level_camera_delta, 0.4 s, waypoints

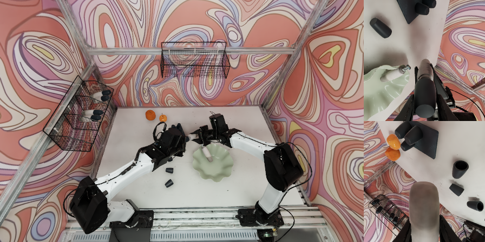R 56 743 495, -77 56 30, 19 65 -74, 33. L 7 693 435, 43 59 68, -1 -75 66, 31. Camera 896, 0 78 63, 100 1 0

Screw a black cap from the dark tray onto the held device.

R498500497500498500467 L508513511496500503493
